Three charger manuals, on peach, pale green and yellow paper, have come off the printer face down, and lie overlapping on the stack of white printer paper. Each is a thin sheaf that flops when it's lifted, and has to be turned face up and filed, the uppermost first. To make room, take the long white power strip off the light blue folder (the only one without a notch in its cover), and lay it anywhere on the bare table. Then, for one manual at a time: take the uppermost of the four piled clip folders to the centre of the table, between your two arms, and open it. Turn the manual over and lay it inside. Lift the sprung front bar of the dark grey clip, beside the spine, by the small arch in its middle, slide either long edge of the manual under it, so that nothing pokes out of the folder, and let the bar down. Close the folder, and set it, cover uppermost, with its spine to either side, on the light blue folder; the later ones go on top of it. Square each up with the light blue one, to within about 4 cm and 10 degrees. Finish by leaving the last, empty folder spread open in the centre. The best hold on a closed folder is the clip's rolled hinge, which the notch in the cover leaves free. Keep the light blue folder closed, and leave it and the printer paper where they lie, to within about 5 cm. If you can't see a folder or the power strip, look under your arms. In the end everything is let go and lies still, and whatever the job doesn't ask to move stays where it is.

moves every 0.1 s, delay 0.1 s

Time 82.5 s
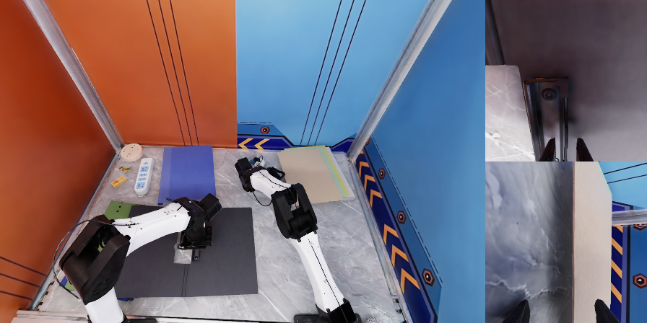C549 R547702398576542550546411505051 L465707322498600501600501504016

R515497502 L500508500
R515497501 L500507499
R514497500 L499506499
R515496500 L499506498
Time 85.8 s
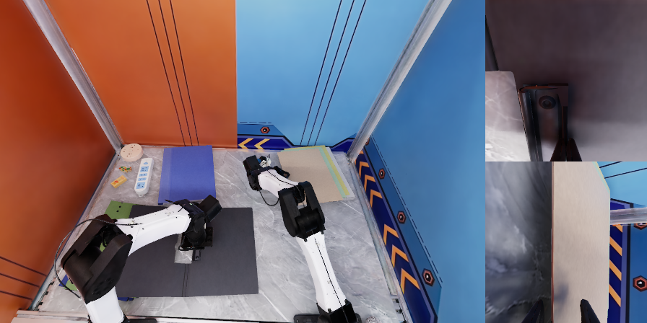C549 R554701398576543549547412506026 L466709322499600502600501504003

R500500500500500500490 L499500499499500500505
R500500500500500500490
R500500500500500500491
R500500500500500500493
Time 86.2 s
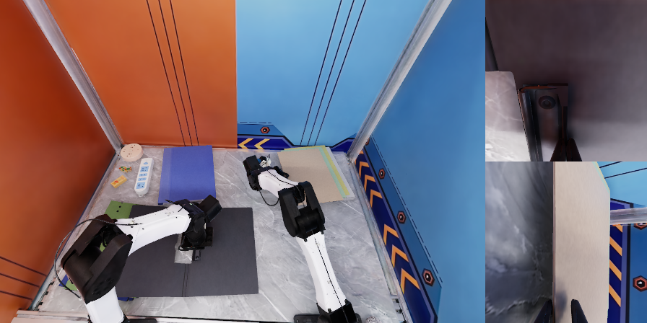C549 R554701398576543549547412506011 L466709322499600502600501503003

R500500500500500500494
R500500500500500500495
R500500500500500500495
R500501500499500500495
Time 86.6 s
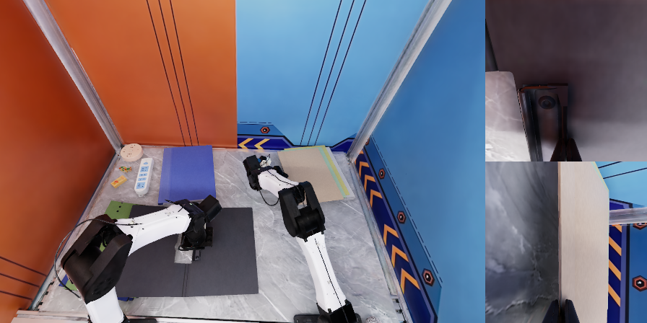C549 R554700398576543549547412505004 L466709322499600502600501503004

R499503500
R499504500
R500505499
R500503499499500500505
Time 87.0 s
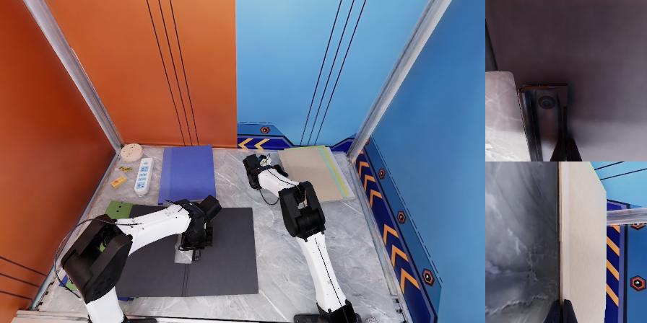C549 R554700399576543549546412505003 L466709322499600502600501503004

R500500499
R500498499
hold
hold
hold
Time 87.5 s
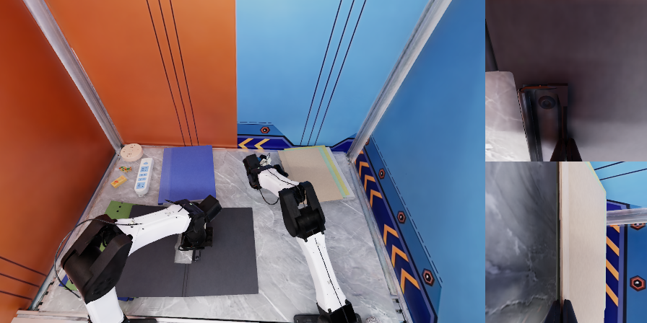C549 R554699399576543549546412505003 L466709322499600502600501503004

hold
R498476499499500503500
R496453499499500507500
R492432497500499510500
R490421493501499511500
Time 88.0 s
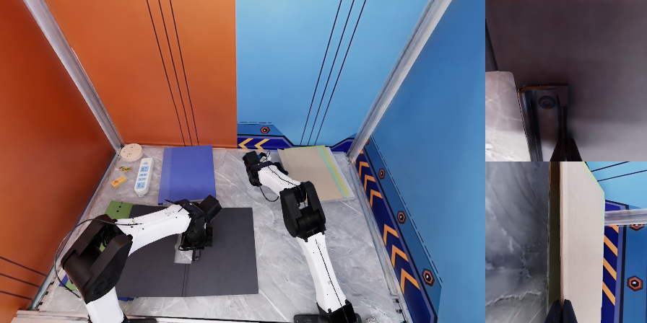C549 R552691399573547549550414507002 L466709322499600502600501503004

R487422485501497511500
R485431478500497511500
R480442470500495511500
R474446467500494511500
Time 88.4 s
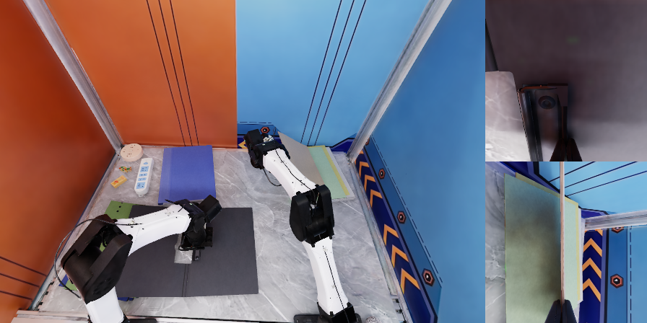C549 R549665396566553553560420505002 L466709322499600502600501503004

R475451464501494513500
R479453464501496515500
R488460462499499518500
R493466462498501521500
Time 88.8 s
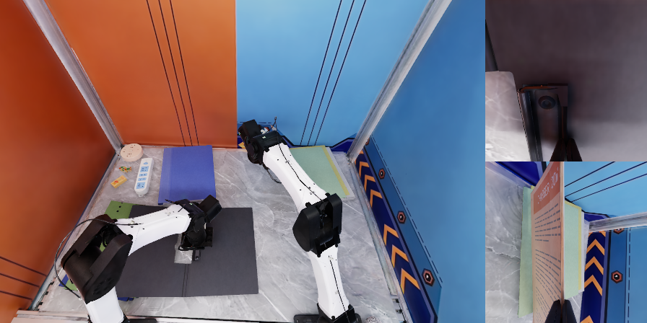C549 R542650386554562557571430509002 L466709322499600502600501503004

R499476460495503523500
R501484459493503525500
R503490459492504527500
R503493460492504528500
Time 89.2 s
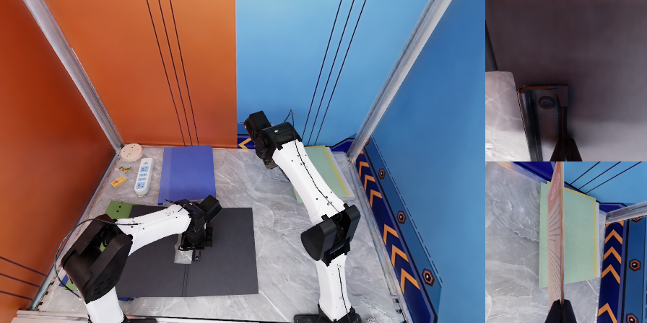C549 R540641373538575554585449511002 L466709322499600502600501503004

R506499460491505528500
R505503461490504528500
R501507463491503528500
R499508465492502528500
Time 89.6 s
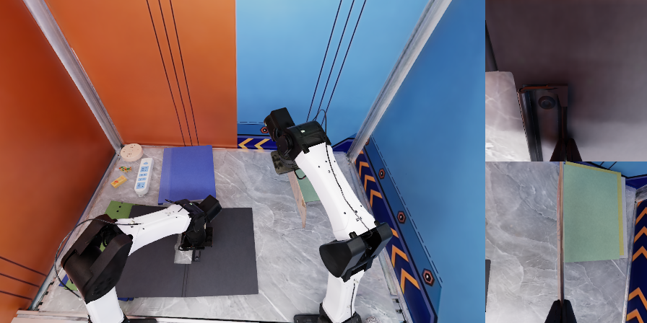C549 R544639360519587545596474509002 L466709322499600501600501503004

R494508468493501528500
R490506473495501529500
R484505476497501530500 L500498501501500492500
R481506477497501531500 L500496500502500484500
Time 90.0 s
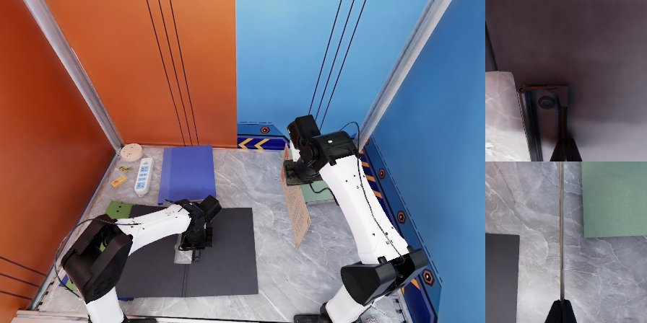C549 R545640347497592538600500507002 L466709322499600501600501503004

R476505479498500532500 L501495500502500477500
R472503480498500534500 L503493502503500472500
R468502482499500534500 L509492506505501469500
R466500484499500534500 L511491507506502468500
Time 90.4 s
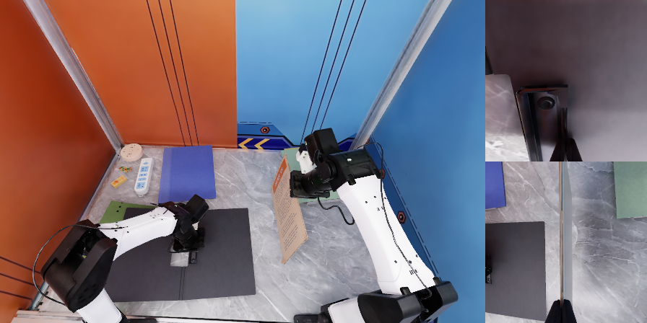C549 R541642337473589535596528504002 L462708320519598500598481506004

R465500486500499534500 L511491507507503467500
R466500488500499534500 L511491507507503468500
R466503490500499534500 L511492507507503476500
R466504492501499534500 L511494507506503484500
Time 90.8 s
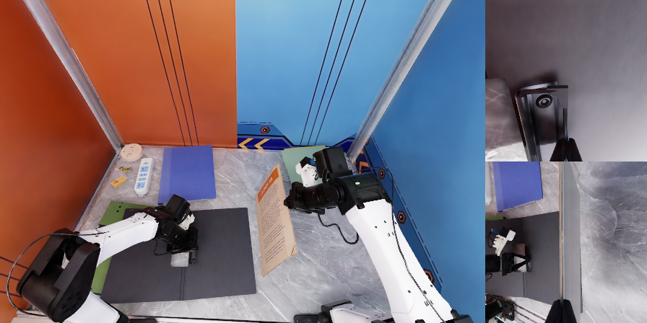C549 R533645329449579534584554501002 L463707320544590501589456507004

R465506495501499534500 L510495507506503491500
R466506497502499534500 L508496507506502493500
R466506500502499535500 L506496507506501495500
R466506501503499535500 L505496507505501495500
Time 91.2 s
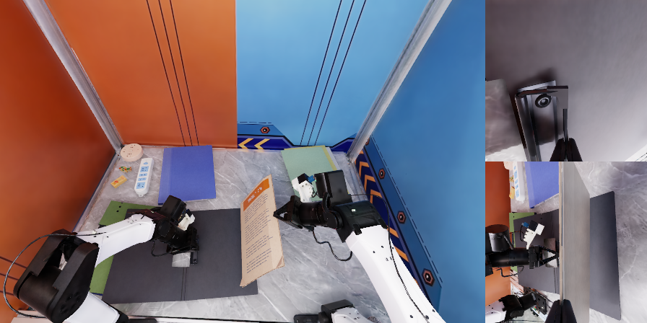C549 R526653324430563533566575497002 L464706320549587500587451506004

R466505501504498535500 L503497507505501497500
R466503501505498535500 L502497507505501498500
R472492503506497527500 L501497507505500499500
R481482505508496519500 L500497507505500500500
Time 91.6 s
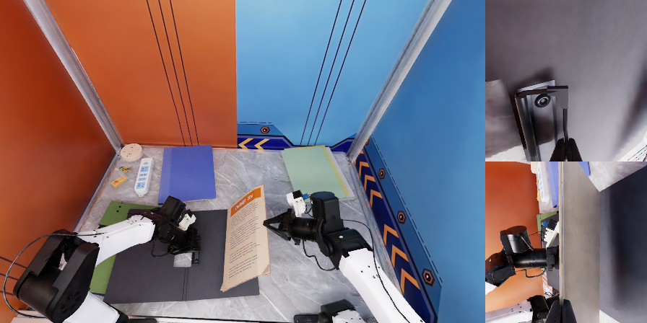C549 R519662322417544534543590490002 L465706320552585500585448505004

R488473507510497512500 L499498507504500501500
R491480504509496508500 L499498507504500501500
R493488501506496506500 L499498507504500501500
R494491500505496504500 L499497507504500501500
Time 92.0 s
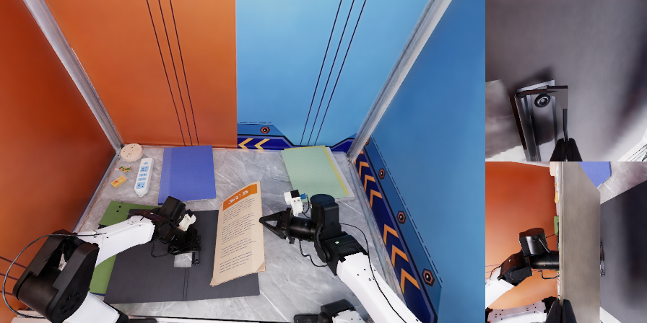C549 R517657324413535536536593495002 L465706320552585500585448505004

R495495500504497503500 L500497506504500501500
R497499500502498502500 L500498506503500500500
R498501500 L500498505
R499502500 L500499503
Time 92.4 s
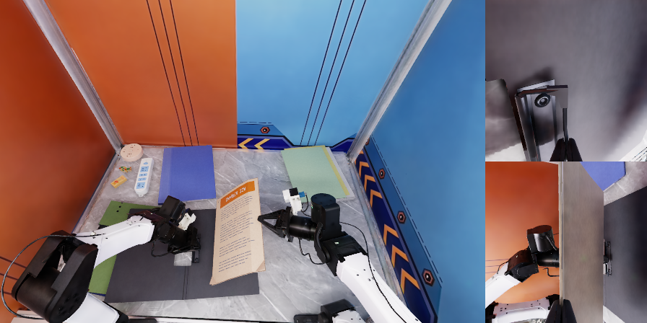C549 R516655324411531535533595500002 L465706321552585502585448504004

R500502501
R500502501
R500503501
R500502500
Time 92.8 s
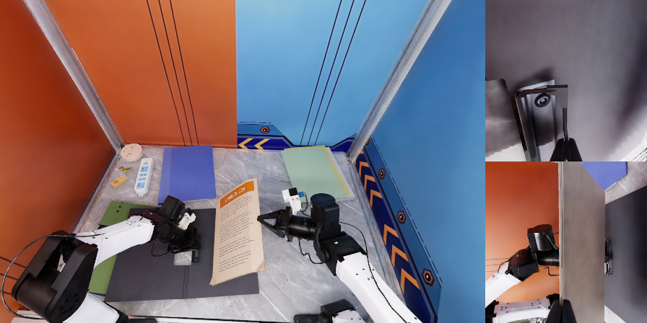C549 R516655324411531535533595500002 L465706321552585503585448504004

hold
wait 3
R500514500
R500529500500500499500
R499540501500500498500
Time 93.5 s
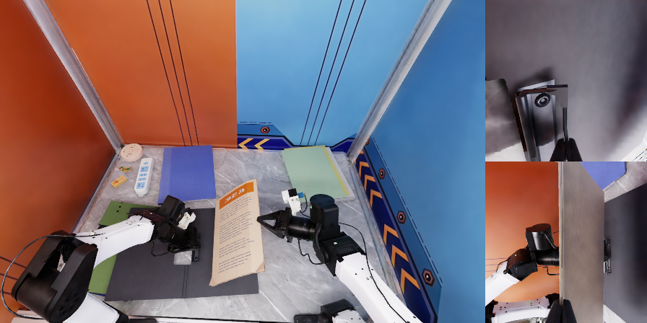C549 R516659323411531534533594499002 L465706322552585503585448503004

R498541503
R502535506505501499500
R507530507507501499500
R515528509508501499500
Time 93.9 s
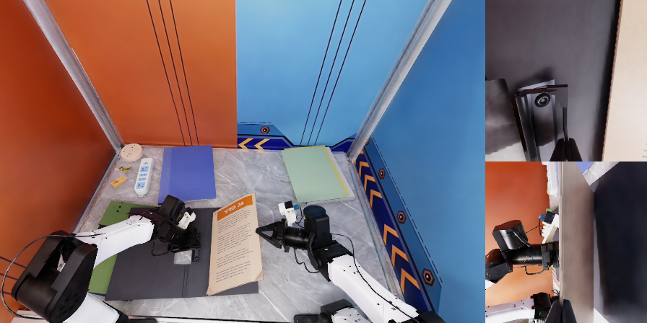C549 R516675322412535531535593494002 L465706322552585504585448503004

R521526509508500498500
R523528509508500498500
R521530505507498497500
R513520501506497498500
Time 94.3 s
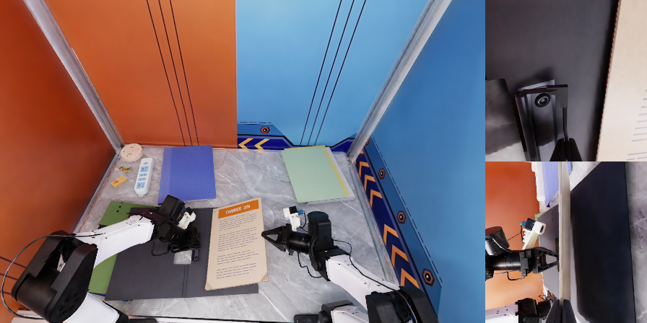C549 R523686324414537535538593495002 L465706322552585504585448503004

R510519501506497498500
R507517501506497498500
R508522501504498497500
R507516500503498498500
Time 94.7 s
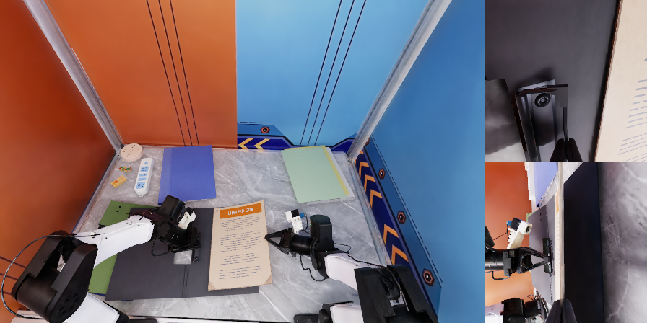C549 R525693325414539534540591497002 L465706322552585504585448503004

R505512500503499498500
R504512500503499499500
R504514499
R504514500501500498500
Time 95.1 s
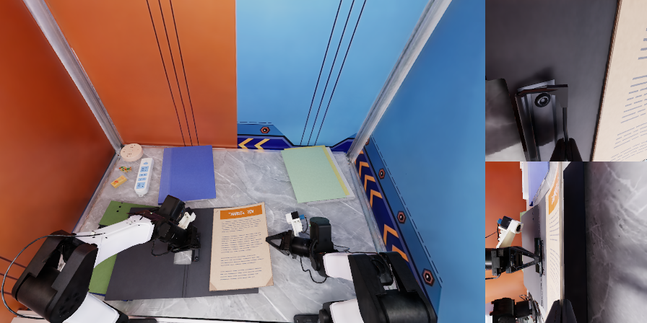C549 R526697324415540534542591500002 L465706322552586503585448503004

R504511500
R504510501
R505512500500500498500
R505512500
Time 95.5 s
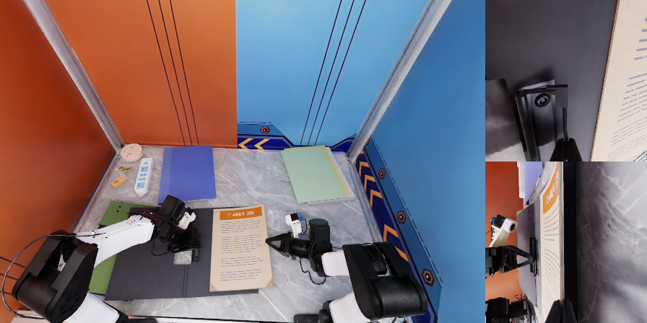C549 R526700325415540534543590501002 L465706322552586503585448503004

R505509500
R504507500
R504505500
R504504500
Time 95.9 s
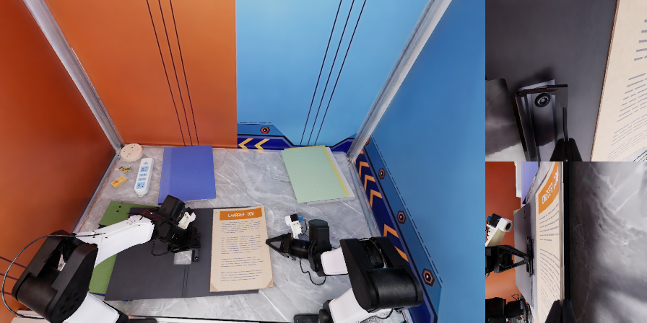C549 R526701325415540534543590502002 L465706322552586503585448503004

R504504500
R504504499
R503504499
R502503498
R501503498
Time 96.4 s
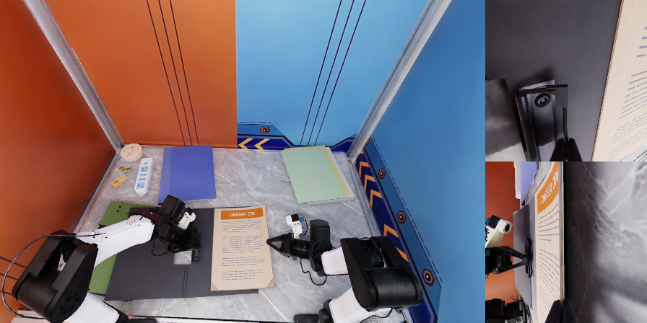C549 R527701325415541535544590502002 L465706322552586503585448503004

R500502498
R500501499
R499501499
hold
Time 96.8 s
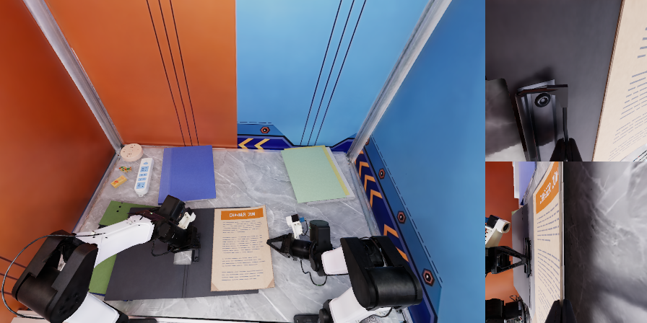C549 R527702325416541534544590501002 L465706322552586503586448504004

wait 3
R489500499
R479499498500499500500
R472499498
R473499500
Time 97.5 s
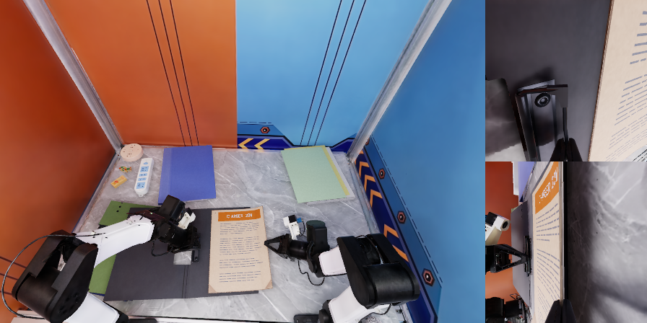C549 R522702323414541531544590502002 L465706321551586503586448504004

R482499504
R486498507501504500500
R488498507501504500500
R489499506501503500500
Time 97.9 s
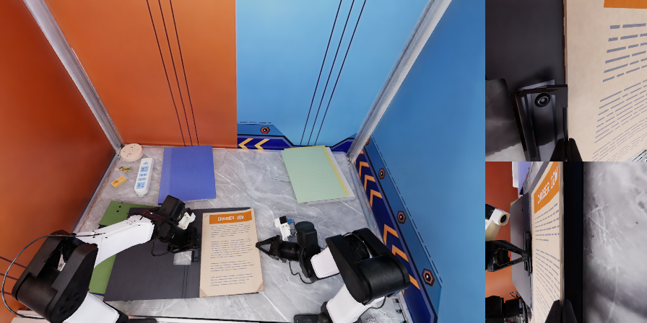C549 R516703322414542530544590502002 L465706321551586503586448504004

R492498506502503500500
R492498507502503500500
R491498506502503500500
R490498506502503500500
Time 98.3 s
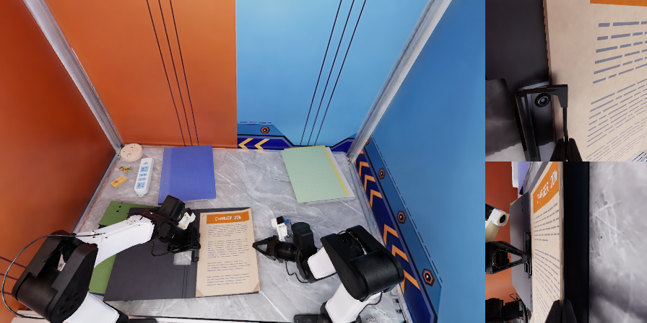C549 R514703322414542531544590501002 L465706321551586503586448504004

R490498506502503500500
R493498506501503500500
R495498506
R497497506
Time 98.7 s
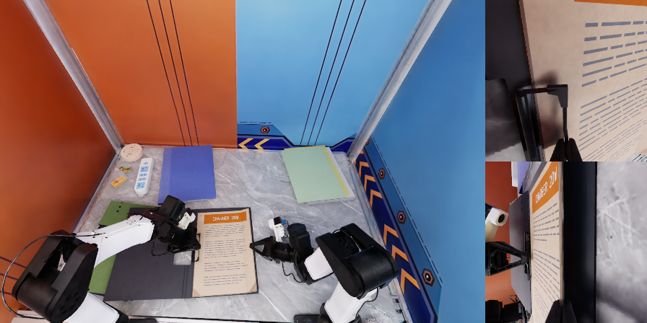C549 R512703322415542531544590501002 L465706321551586503586448504004

R498498506
R498498506
R498498506
R498498506
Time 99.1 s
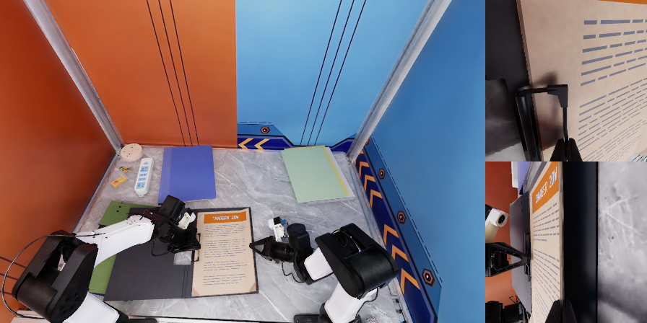C549 R511703323415542532544590501002 L465706321552586503585448504004

R499498505
R500499503
hold
hold
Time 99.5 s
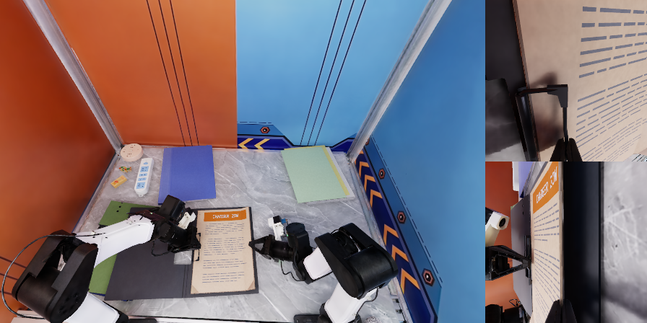C549 R511703324415541533544590501002 L465706322552585503585448503004

hold
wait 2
L500502499499500509500
L501504499499500517500
L500506501498499524500
